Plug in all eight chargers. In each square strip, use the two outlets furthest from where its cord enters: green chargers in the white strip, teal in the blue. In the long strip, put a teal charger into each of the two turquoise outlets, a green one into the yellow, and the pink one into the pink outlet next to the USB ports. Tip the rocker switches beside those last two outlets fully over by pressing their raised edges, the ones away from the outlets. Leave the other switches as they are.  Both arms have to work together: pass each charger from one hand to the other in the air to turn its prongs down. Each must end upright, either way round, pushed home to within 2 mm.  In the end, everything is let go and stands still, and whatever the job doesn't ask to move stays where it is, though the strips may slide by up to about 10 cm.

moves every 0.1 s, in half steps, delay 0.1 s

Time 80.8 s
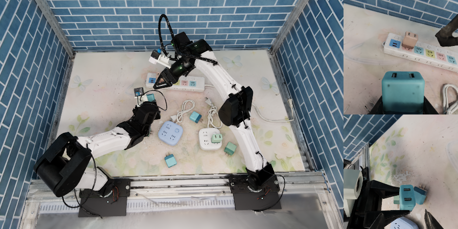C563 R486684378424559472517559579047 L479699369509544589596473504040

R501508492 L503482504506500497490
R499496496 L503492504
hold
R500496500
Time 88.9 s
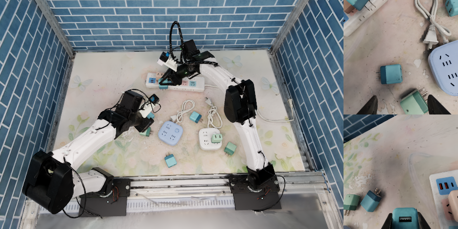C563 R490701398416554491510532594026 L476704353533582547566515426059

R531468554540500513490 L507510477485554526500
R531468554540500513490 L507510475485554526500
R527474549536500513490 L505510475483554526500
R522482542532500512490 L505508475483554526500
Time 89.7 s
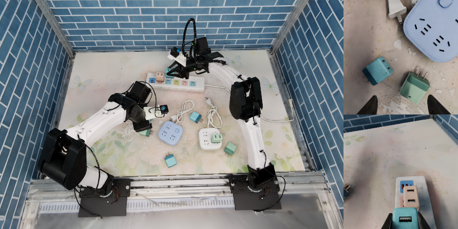C563 R498700412411545505509506599026 L476709348522596520522515403059

R504514512508500503490 L497506478485542522500
R499522504 L499506480485544524500
R496530503 L499508480485542524500
R496532501 L497506478487536522500
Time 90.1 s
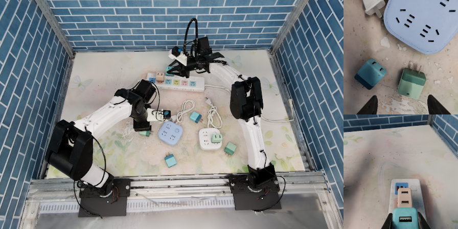C563 R498700414410543507508500600026 L475711347514598510503510401059

R494526503 L495506480487536522500
R496522503 L495504480487536522500
R499522504 L496504484486530518500
R499522504 L496502484488524514500
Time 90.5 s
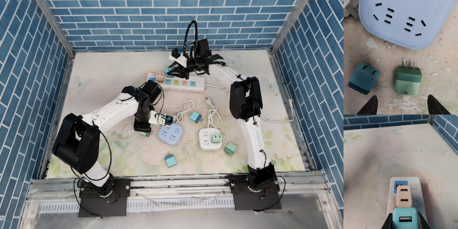C563 R498702414410543507508500600026 L475712346505600505486505401059

R500522502 L496498486491516509500
R500520500 L498496486493512505500
R500518500 L500494488494508503500
R500514500 L501494490494506501500
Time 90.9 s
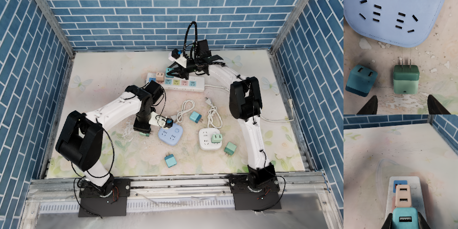C563 R498703414410542507508499600026 L474713345500600502479502402059

R500514502 L503494492494506501500
R500514500 L503496494494504499500
R500512500 L503498494
R500510500 L503502494
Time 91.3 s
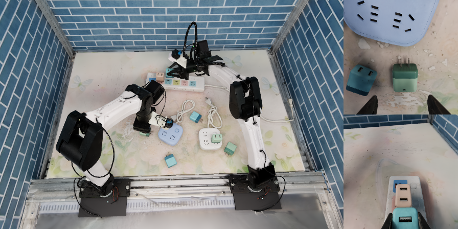C563 R498704414410542507508499600026 L474712345499600501477501403059

R500504502 L503500494
L504500497
hold
hold
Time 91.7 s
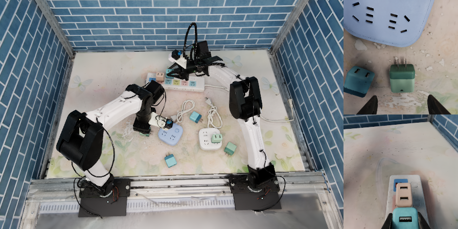C563 R498705414410543507508500600026 L474712344500600500477499403059

hold
hold
hold
hold
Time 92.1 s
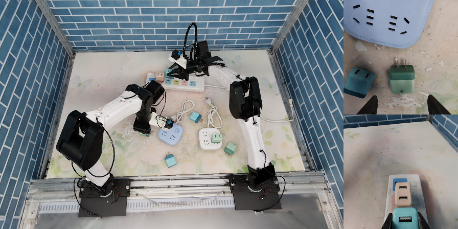C563 R498705414410543508509500600026 L475712344500600499477499403059

R494506499 L500522502
R490510499 L502540500
R490510497 L500540500
R488510498 L497546496
R488506498502500502490 L500542498
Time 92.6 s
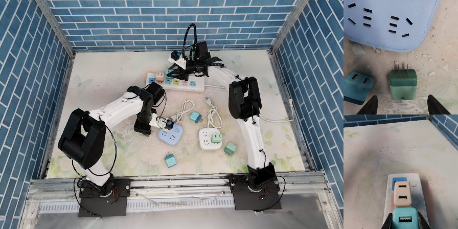C563 R498706414410543508509501600026 L475716344500600499477499403059

R488504498 L498540498500498500500
R492502499 L497538496
R492496499 L497534496
R494494501 L497530496
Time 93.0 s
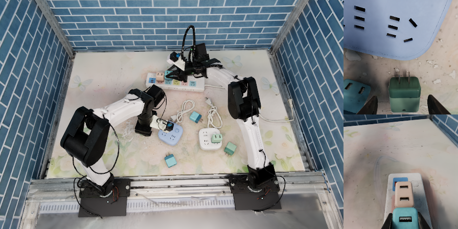C563 R497708414410543508510501600026 L475721344500600499477499403059

R496494501 L497530496
R496496499 L497528494
R496496499 L495526493
R496496499 L495524493
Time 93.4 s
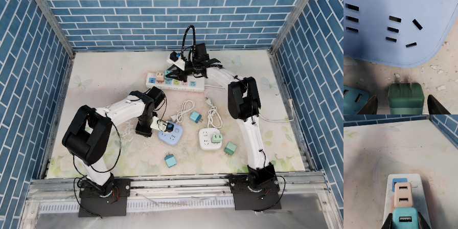C563 R497708414410543509510500600026 L475724344501600500477500403059

R498496498 L495520493
L495516493
L495514491
L493512491
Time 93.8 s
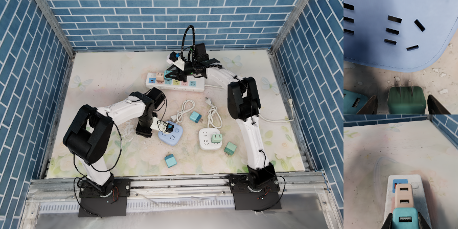C563 R496707414410543509509500600026 L475725344501600500477500403059

L493512491
L492512489
L495508491
L497506494
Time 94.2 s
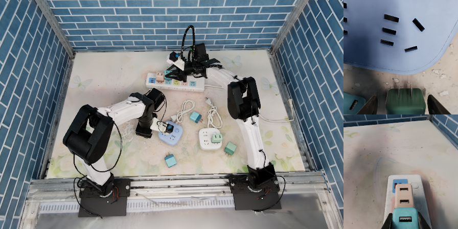C563 R496708414410543509509500600026 L475726344500600499477499403059

L500500500
hold
hold
hold
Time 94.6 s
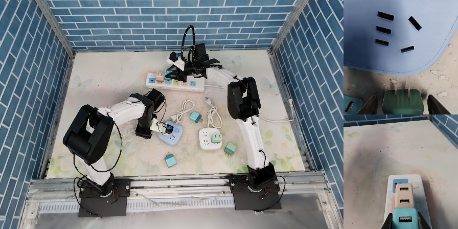C563 R496708414410543509509500600026 L475726344500600499477499403059

hold
R500504500
R500510500498500498490
R500520500
R500526500496500497490
R500526500
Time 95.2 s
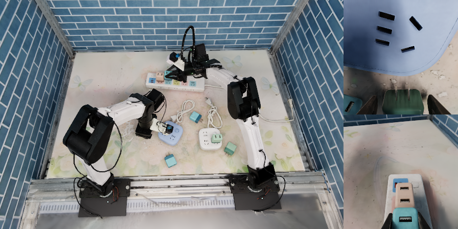C563 R496708414410543509509500600026 L475726344500600499477499403059

R500532500496500497490
R500534498494500497490
R500534498494500497490
R500534498494500497490
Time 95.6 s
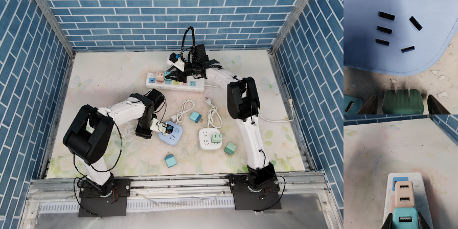C563 R496709414410543508510500600026 L475726344500600499477499403059

R504538497493502495490
R505540495493502495490
R503534496493502495490
R505532493493502495490
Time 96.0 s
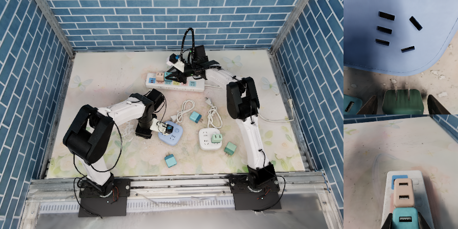C563 R496711414410543508510500600026 L475726344500600499477499403059

R505532493491502495490
R505532493491502493490
R505532493491502493490
R505532493491502493490
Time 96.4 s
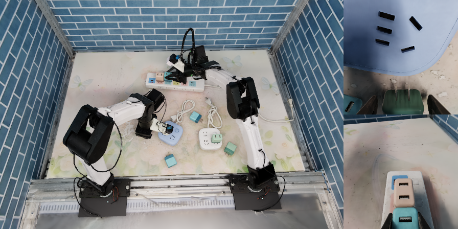C563 R496711414410543508509500600026 L475726344500600499477499403059

R505532493491502493490
R505532493491502493490
R505530493491502493490
R505530495493502493490
R505528495493502495490
R505526493493502495490
R503526494493502495490
R503526496493502495490
R503524496493502495490
R503524496493502495490
R503524496493502495490
R503524496493502495490
R503524496493502495490
R503524496493502495490
R503524494493502495490
R509552491487504490490
R514580486478506485490
R521606479471506480490
R526632470464508474490
R526630470464508474490
R526628470466508474490
R526628470466508474490
R526626470466508474490
R525616473467508476490
R524616471467508476490
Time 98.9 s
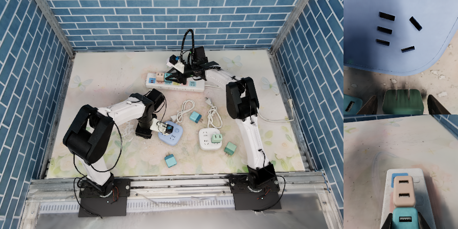C563 R496713414410544508510501600026 L475726344500600499477499403059

R525616473467508476490
R525616473467508476490
R517584480476506483490
R511550489485504490490
R503524496493502495490
R498500502502500502490
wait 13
R494474503507498505490 L500502500500500500460
R491444507515494510490 L500500500502500500460
R487414510522492515490 L500500500502500500460
R485412512522494515490 L500502500500500500461
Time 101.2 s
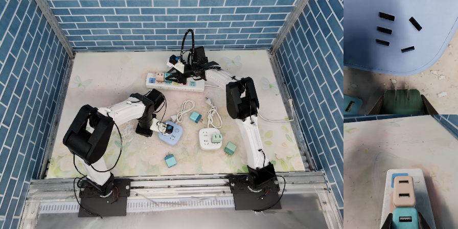C563 R496713414410543508509501600026 L475726343500600499477499403040

R487372510531494520522 L500474502507498495462
R487330510539492523522 L501446506515498492462
R487332510539492523519 L501446506515498492490
R487332510539492523500 L500460502511498494490
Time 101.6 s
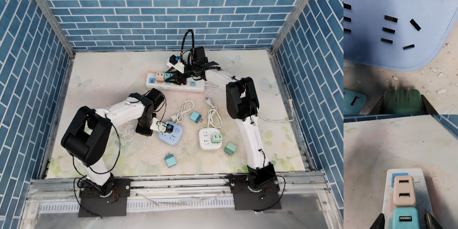C563 R496712414410543508509501600047 L475723344502600502477503403040

R487340510537492521500 L498484498
R487350508535492522500 L497496496
R487356508533492522500 L496496497
R487356508533492522500 L498496498
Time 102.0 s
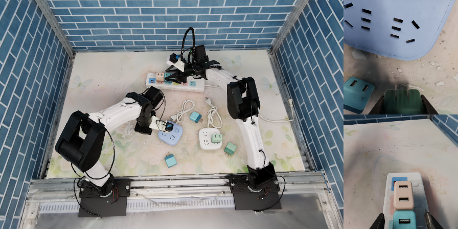C563 R496709414410543509509499600047 L476720344504600506477506403040

R488326504539492523500 L496476501503494496490
R490346503535494520500 L498476500503494496490
R497352496532496516500 L496458503507490491490
R508380483527498509500 L502460502499478490490
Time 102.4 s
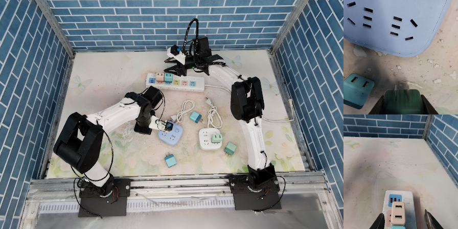C563 R495691415407534512508486599047 L475718344504600506479507402040

R518402467525500503500 L506462499489466491490
R516434472518500500500 L508474501489470491490
R523446461519502493500 L512482498483468492490
R528460454521504489500 L513492492477464493490
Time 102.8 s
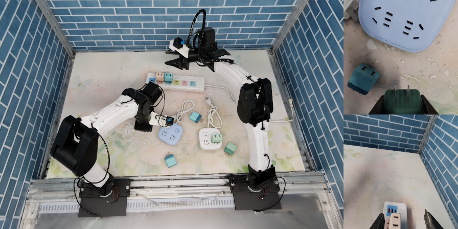C563 R497675411406530515507475597047 L476712344506600507491507401040

R530478452516504486500 L513494494477466493490
R533470447522504485500 L519494493477464493490
R535468443524506483500 L523492491477464491490
R535480445520506483500 L525492491477466493490
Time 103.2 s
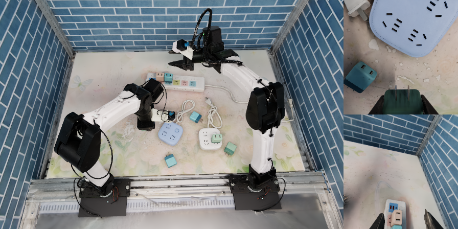C563 R501668403407532518506465594047 L478710344508600500506499400040

R535480441522506481500 L529492490477464493490
R538484439521506479500 L533492490475462493490
R539496442519506479500 L531494490477466493490
R540498438519506479500 L537494489475466491490
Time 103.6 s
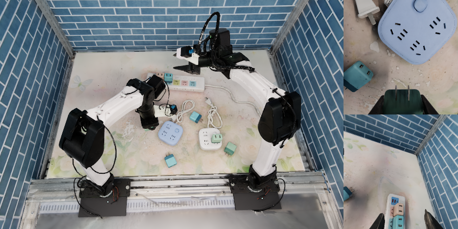C563 R506662393410536523504455589047 L481708344511599494524491403040

R544502436521504479500 L541492487475464491490
R543508440517504480500 L541492489477466491490
R544508438519504477500 L545490490475464491490
R546512435521504477500 L549490490473464493490
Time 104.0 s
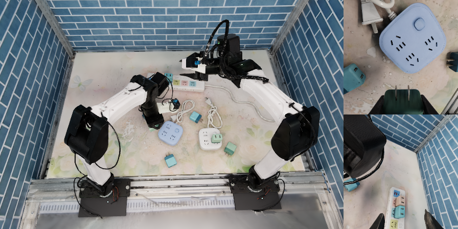C563 R512658382413540528501444583047 L486706344515598488539483409040

R543520440519504477500 L547492492475466493490
R546522437519504475500 L551492489475464493490
R548526437521504475500 L553492487473462491490
R547532441517504476500 L553492489475466493490
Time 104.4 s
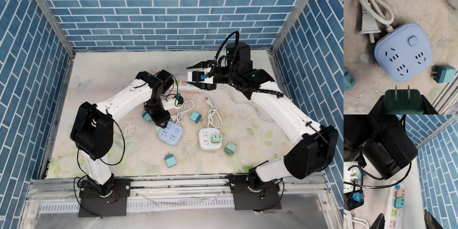C563 R518656371416544533496435576047 L493704344520596482553474419040

R549536439519504473500 L559492490475464491490
R549540441521504473500 L563492490473462493490
R545544446517504474500 L559492492475466493490
R547548445518504471500 L566490493475464491490
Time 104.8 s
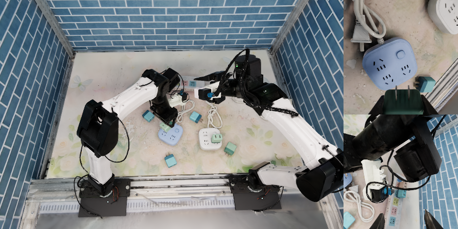C563 R525658359420547538489427568047 L501702343526594478565466431040

R549552445520504471500 L568490493473462491490
R546556452516504472500 L566492493475464493490
R546560452518502471500 L572492493473464493490
R546564454520502469500 L576492494473462491490
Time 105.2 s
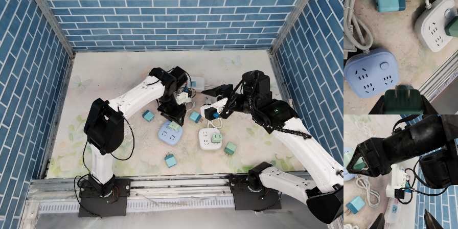C563 R531661349425550543481421558047 L510700343532591475574459446040

R543568458518502469500 L572492497475466491490
R543572458520504469500 L576490496475464491490
R543576462522504467500 L585490501475462491490
R540578467518504469500 L581490502477466491490
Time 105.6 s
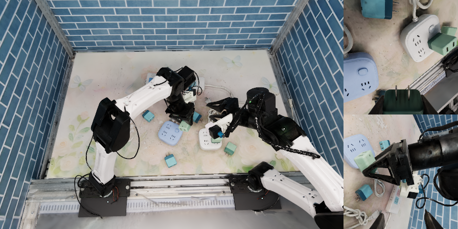C563 R537668339430552548471417548047 L519698342538588472581454464040

R535574475518504469500 L579494502479468491490
R530568484516506472500 L569496503481472492490
R525564489517506474500 L561496504483476492490
R524560495513508476500 L555498505485480492490
